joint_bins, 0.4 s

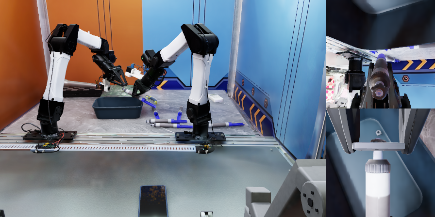R joints 40 86 52 -17 -17 -20, 262 -16 116, 27 62 -74, 92 -40 0, 18. L joints -23 113 93 -74 52 -87, 289 44 162, -32 -70 -63, 91 -41 -1, 24. Camera -976 -165 491, 94 1 -34, 1 -100 0

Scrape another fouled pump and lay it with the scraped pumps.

128 128 128 128 128 128 0 129 130 120 136 128 129 0
